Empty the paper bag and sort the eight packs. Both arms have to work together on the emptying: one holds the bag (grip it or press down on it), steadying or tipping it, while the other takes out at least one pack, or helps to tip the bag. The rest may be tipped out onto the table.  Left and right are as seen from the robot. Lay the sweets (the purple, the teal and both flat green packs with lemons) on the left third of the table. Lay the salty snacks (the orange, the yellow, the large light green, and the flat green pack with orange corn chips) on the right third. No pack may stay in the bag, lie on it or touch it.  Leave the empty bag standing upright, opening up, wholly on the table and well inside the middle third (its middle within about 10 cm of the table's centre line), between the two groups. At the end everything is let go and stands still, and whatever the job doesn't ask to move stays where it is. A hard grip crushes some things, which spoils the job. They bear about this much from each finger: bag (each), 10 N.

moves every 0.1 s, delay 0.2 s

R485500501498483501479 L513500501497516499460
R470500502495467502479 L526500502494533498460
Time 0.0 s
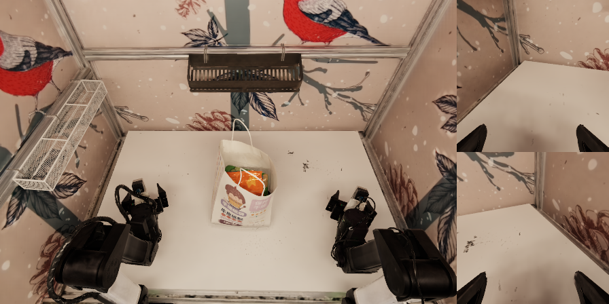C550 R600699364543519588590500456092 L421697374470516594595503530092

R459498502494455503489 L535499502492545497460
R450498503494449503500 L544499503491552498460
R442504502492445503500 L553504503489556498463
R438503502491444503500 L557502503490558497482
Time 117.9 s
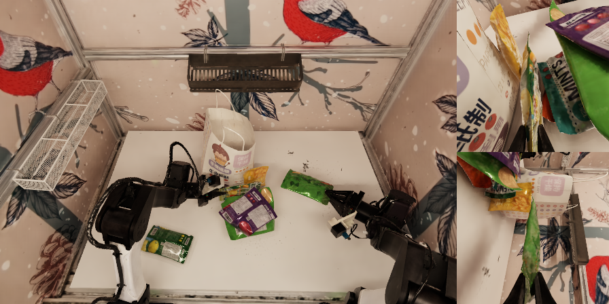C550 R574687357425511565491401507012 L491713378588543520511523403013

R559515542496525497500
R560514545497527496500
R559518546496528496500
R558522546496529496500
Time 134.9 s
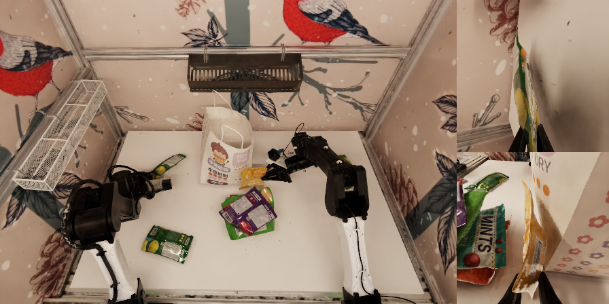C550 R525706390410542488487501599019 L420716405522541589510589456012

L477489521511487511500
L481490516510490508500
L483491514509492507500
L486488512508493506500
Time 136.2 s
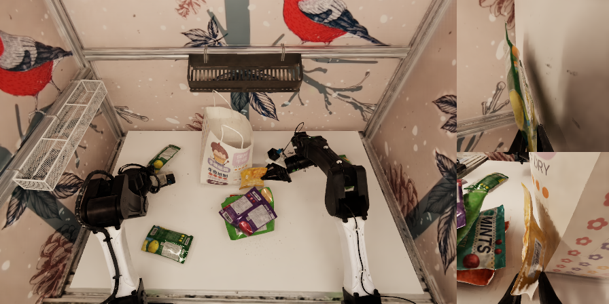C550 R525705390410542488487501599019 L415720414504535594502594465012

L500490504504500501500
L501492503503501500500
L501494502
L502497501
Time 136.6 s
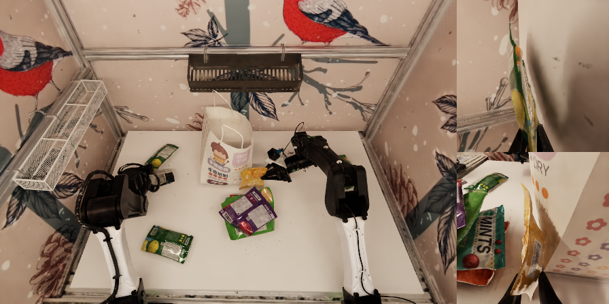C550 R525705390410542488487500599019 L413718415501533594501594467012

L502499500
hold
hold
hold
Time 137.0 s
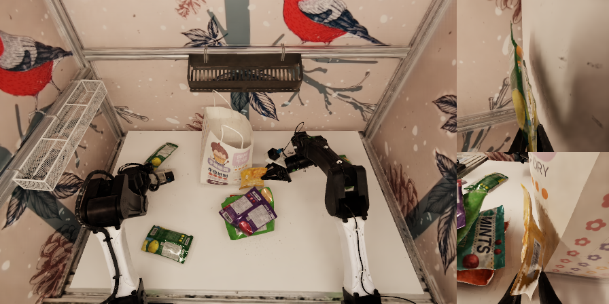C550 R525705390410542488487500599019 L413717415501531595501595469012

R500500500499500500493 L501503500496501500500
R500500500499500500493 L501506499492501499500
R500501499499500500495 L501509499488500499500
R500503498 L502511498485500500500
R500503498 L502508497488500500500
R500503498 L500508494490500500500
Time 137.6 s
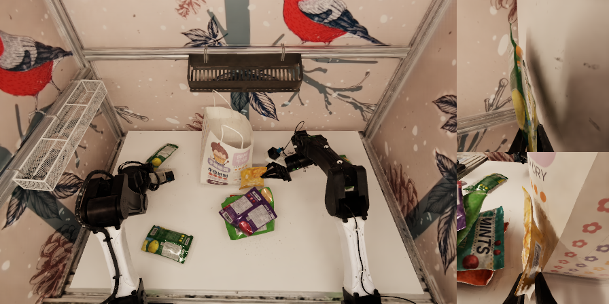C550 R525704390410542489487500599013 L413719416501535594501594465012

R500503498 L500509492491500500500
R500503498 L500508492492500500500
R500503498 L501507493493500500500
R500503498 L501506493494500500500
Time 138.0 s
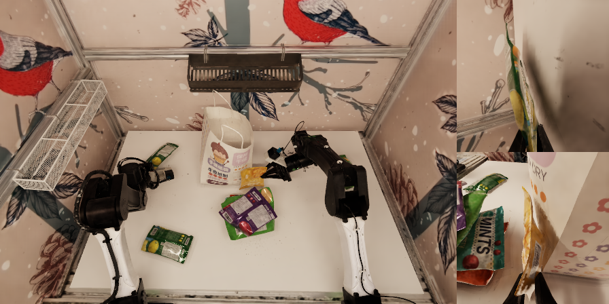C550 R525704390410542489487500599012 L413719417502539592501592461012

R500503498 L501506494494500500500
R500503499 L500507494495499500500
R500503499 L500507495496499500500
R500502499 L500507496
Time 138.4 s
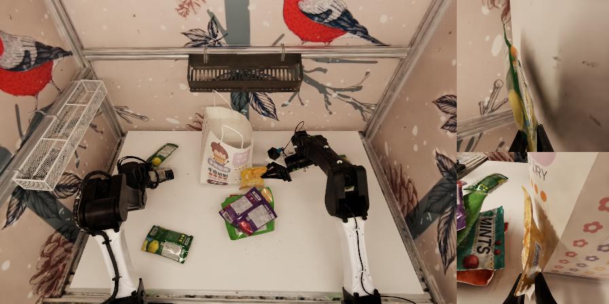C550 R525704390410542488487500599012 L413719416502542591500591458012

R500502499 L500507497
R500502499 L500505497
L500505497
L500504498
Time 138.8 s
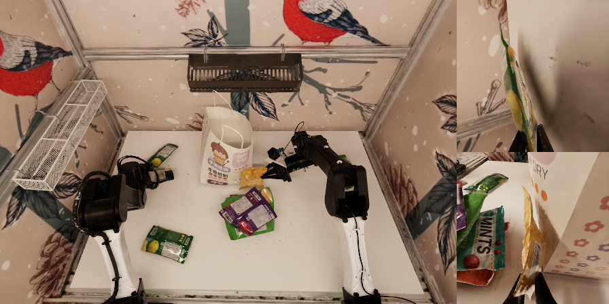C550 R525705390410542488487500599012 L413719416502543590501590457012

L500504498
L500503498
L500503499
hold
hold
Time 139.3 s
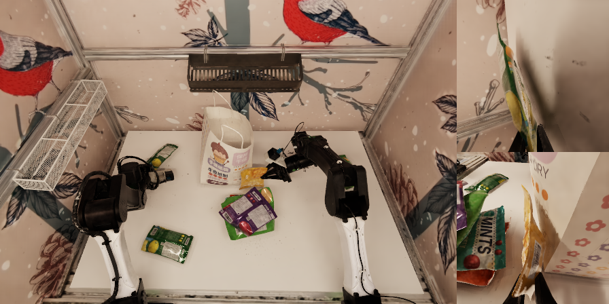C550 R525705390410542488487501599012 L413720415501544590501590456012

hold
R500501501500500500504 L500501498493500499522
L500502495486500499522
L500498488485501500513
L500493484486501500500
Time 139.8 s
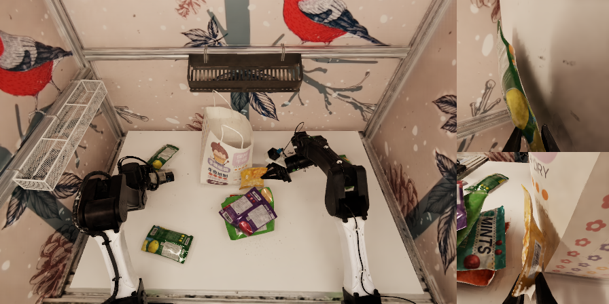C550 R525705390410542488487501599014 L413722414501548587501587452027

L500489473491501500500
L500485466496501500500
L504470460503505499500
L505456461509508497500
